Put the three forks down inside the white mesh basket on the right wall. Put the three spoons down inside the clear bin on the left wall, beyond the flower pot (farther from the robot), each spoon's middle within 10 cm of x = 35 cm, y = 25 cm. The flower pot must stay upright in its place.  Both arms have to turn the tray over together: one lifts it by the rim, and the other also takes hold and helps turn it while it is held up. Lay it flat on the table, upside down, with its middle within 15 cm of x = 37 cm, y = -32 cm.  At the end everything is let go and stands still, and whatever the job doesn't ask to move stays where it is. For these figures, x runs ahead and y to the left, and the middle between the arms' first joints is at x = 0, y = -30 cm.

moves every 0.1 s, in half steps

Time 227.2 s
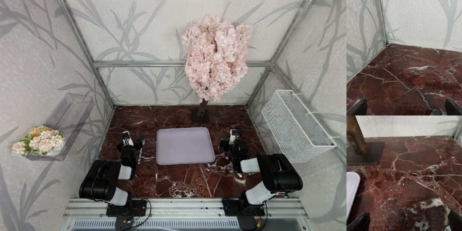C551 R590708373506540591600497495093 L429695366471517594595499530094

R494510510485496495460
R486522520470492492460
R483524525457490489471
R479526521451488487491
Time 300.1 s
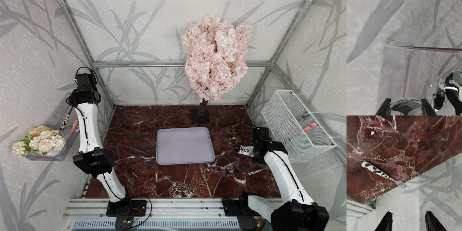C551 R615689331542588522524466591038 L373629375418549529554583515037

R492572457458452503500 L502466486517496499490
R491566455461454506500 L500466487518496500516
R491560458465460507500 L499466489517496502516
R490552462469466508500 L499468489517496502515
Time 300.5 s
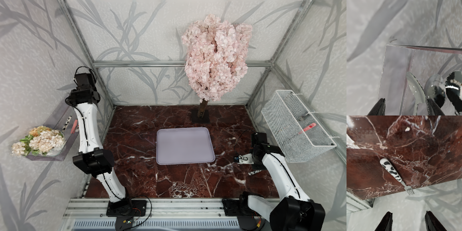C551 R615698326540591513506483598038 L373628375418549530555581519051

R491536474478474507500 L499472489511496502500
R490532475481478507500 L502472491509498502500
R490530475482482508500 L502474491506500502500
R489532472481484510500 L502482491
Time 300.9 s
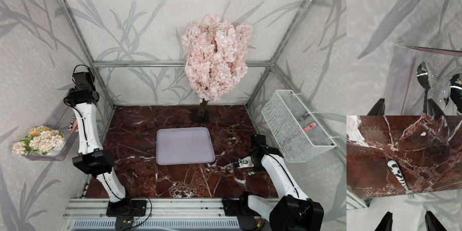C551 R615701324539591511496489599038 L373625374418547531555580523051

R491530471481486510500 L501494493
R489530472481486510500 L500498494
R489532472481486510500 L498500496
R489532472481488510500
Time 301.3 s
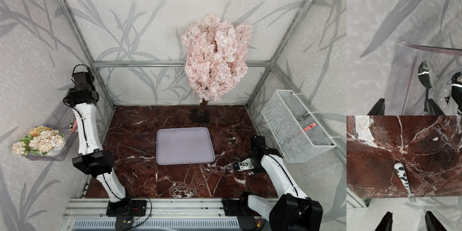C551 R615703322538592508491495599038 L373625374418547531555580523051

R491528474484490510500
R490522478488492508500
R490518481489494509500
R490516481492496509500
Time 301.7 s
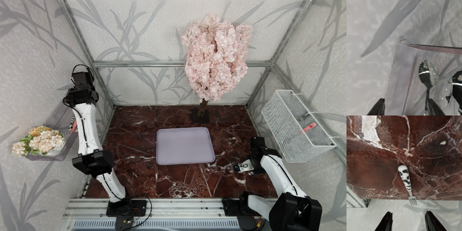C551 R615705321538592507488498599038 L373625374418547531555581522051

R489514482492498509500
R489514482492498509500
R490510484493498508500
R493508486495500506500
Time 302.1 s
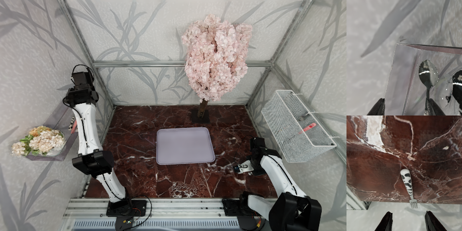C551 R614706320536593505487499599038 L373625373418547531555581522051

R496504489496500505500
R498502493
hold
hold
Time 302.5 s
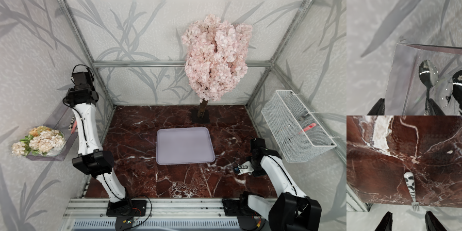C551 R614707319534594504487500599038 L373625373418547531555581522051

hold
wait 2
R500526503 L504484501505500512500
R499554502500502500500 L507466501509500523500
R498568506 L516452503512500529500
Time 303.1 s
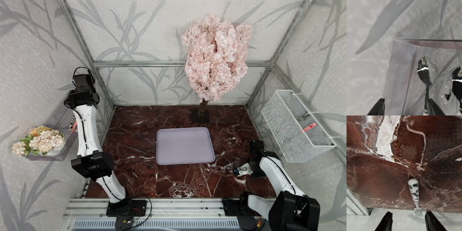C551 R613712317533594501487503599038 L373626372416545530552583521051

R500564516504504498500 L521436510518498531500
R503538524508504497500 L521446515516498524500
R503532527511504496500 L521458515513498519500
R503530524510504498500 L522468514508498515500
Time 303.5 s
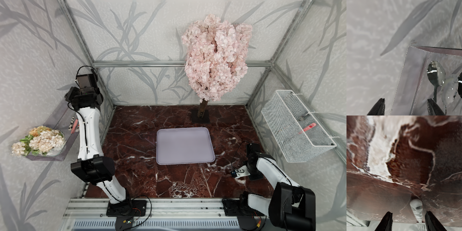C551 R613719317533594501488503599038 L376619373412534533543587525051

R503526518507502498500 L521476510506498511500
R501524517507502498500 L525478508508498509500
R503518518507502498500 L523478504506498508500
R501520514507502498500 L525480505506498508500
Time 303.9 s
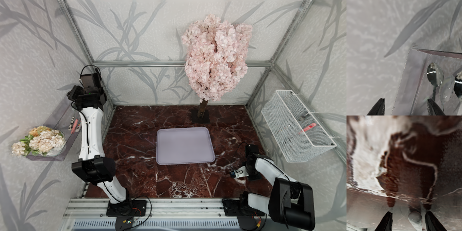C551 R613723318533594502489502599038 L379618374411531533540588526051

R502514513 L520482507506498505500
R499512510 L519484506506498505500
R499512507 L519484506506498505500
R499512504 L522484505506498505500
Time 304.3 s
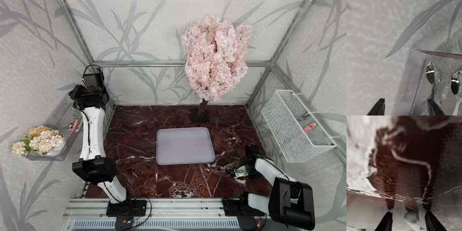C551 R614723319534594504489500599038 L381617374410529534539589526051

R497512503 L522484505507498504500
R499512502 L516484503506498502500
R499512502 L510486501506498502500
R499512502 L507486501506498502500
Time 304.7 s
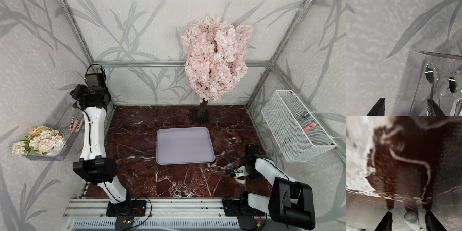C551 R614723319534594504489500599038 L383616374410528534538589526051

R499512502 L507488504506498502500
R499512502500502500462 L507490504507498501500
R499512502500502500462 L507490504507498501500
R498512496497502500483 L507490504
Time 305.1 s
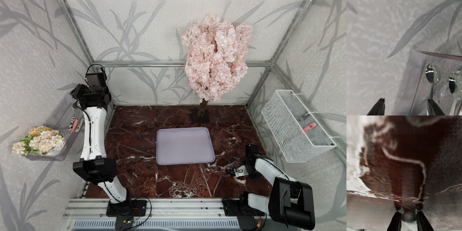C551 R614723320535594505489499599017 L384615374410528534537589528051

R497512497497502500484 L503492503
R495512496497502500484
R495512496 L499504504
R497512497 L500506506
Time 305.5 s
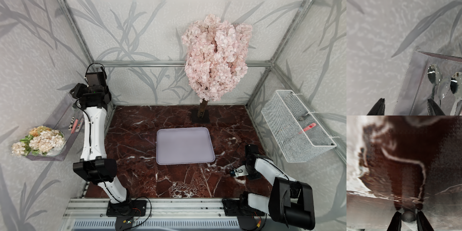C551 R614723320535594505489499599017 L384614374410526534537588530051

R497512497 L500506506
R498512496 L500506506
R497512497 L500506506
R495512496 L499506504
R495512496 L499506504
R497512497 L500504503
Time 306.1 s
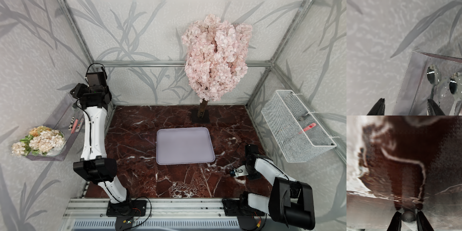C551 R614723320535594505489499599017 L384614374410527534537588530051

R495512496
R497512497
R494482500499502502490 L521524500496506489486
R493454508503504503490 L542546497494512479486
R491434511504506501490 L555558494494516474492
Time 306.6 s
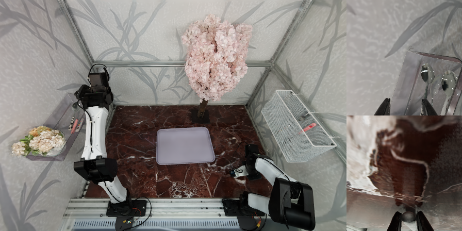C551 R614721319534594503490500600017 L387617375412531536542587528038

R490420531514510502490 L559570490493518468500
R486422538520514501490 L560578483492518464500
R484434534519516503490 L558568476493516462500
R479440540523520504490 L558568476493514462500
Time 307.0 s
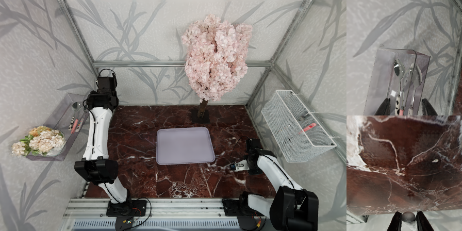C551 R612711324534594509496492600017 L396629375421546540556580520038

R477440546529522504490 L556574477491512461500
R478442550530524505490 L554578478489512461500
R477440551534526506490 L552582479487510460500
R476436553536528507490 L552582479487508460500
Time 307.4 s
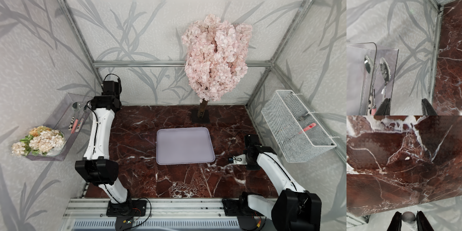C551 R608705330533593517506480598017 L403641375432561541570570513038

R474438552536526507490 L551576478489508461500
R476434553536528510490 L552578479487506460500
R477432551538530511490 L555580479486506459500
R478432547535528512490 L552572479487506460500
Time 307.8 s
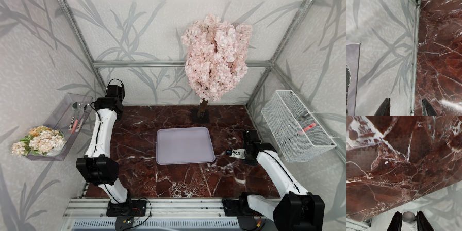C551 R605698336532591525518468593017 L409652374445574538582557507038

R475428547538530511490 L555580479484504460500
R475424547539530513490 L558582479483504459500
R478428544535528512490 L553574482483502462500
R481420544539530513490 L557576480481502460500
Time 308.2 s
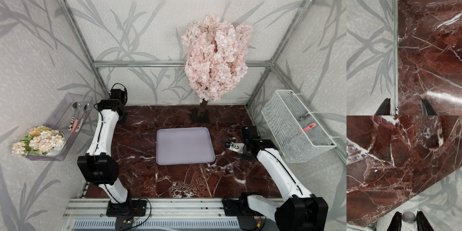C551 R601690340530590533531458585017 L416662372459585534591542503038

R482414545541534514490 L561582481480502456500
R486426538536528510490 L552574479480502465500
R489414541541530511490 L558574479479502463500
R489406541542534512490 L564574478479500460500
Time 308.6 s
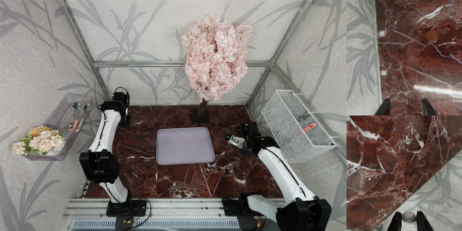C551 R599682344530587540544450575017 L423671372474592529596527501038

R491416538536528510490 L552558479482500469500
R493406539541528511490 L554560478481500467500
R493406536542530512490 L556558474480500465500
R494418532538524509490 L548550475482500472500
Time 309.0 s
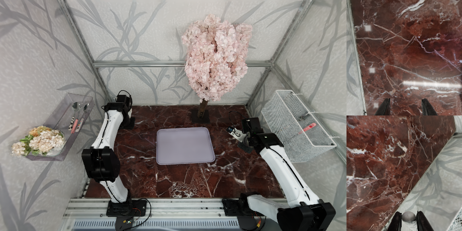C551 R597672348531582549555443561017 L430679370486596523599514501038

R494406534542526510490 L552552476481502470500
R498398533545528512490 L555552479482502469500
R498404530541524511490 L547544479484502473500
R500396531545526512490 L548544481484500473500
